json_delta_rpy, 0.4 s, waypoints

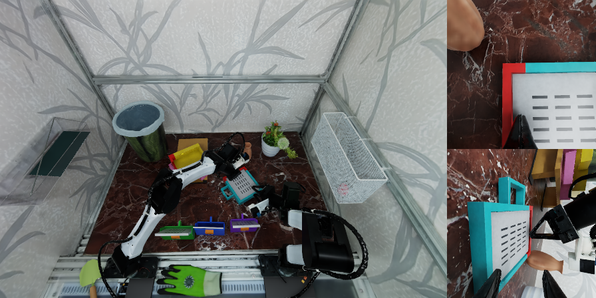R 293 -212 83, 62 67 -41, 37 22 90, 42. L 419 -130 46, 27 -45 -85, -86 -50 -1, 0. Camera -116 -58 893, 64 -1 -77, -1 -100 0

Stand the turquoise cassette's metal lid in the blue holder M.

{"right": {"rotation": {"roll": -0.2, "pitch": -0.3, "yaw": -0.3}, "grip": 0.46}, "left": {"position": {"x": -6.5, "y": 3.6, "z": -22.7}, "rotation": {"roll": 1.6, "pitch": 1.2, "yaw": -0.1}}}
